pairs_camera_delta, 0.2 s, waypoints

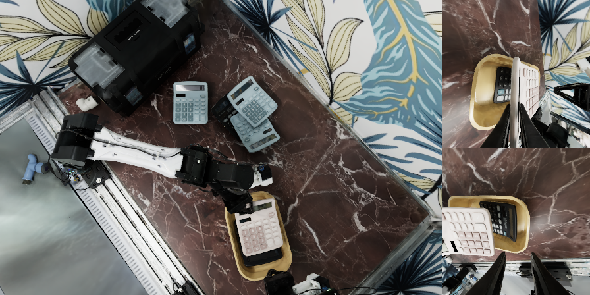R 137 348 727, -9 -2 100, 23 97 4, 39. L 76 169 772, 55 61 57, 29 50 -81, 15. Camera 923, 0 -22 -97

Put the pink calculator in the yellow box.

R: position x=+0 y=+2 z=+5 rotation rx=-0.9 ry=+0.5 rz=-0.1 grip=-4 | L: position x=-1 y=+3 z=+10 rotation rx=+0.1 ry=+0.0 rz=+0.2 grip=-15
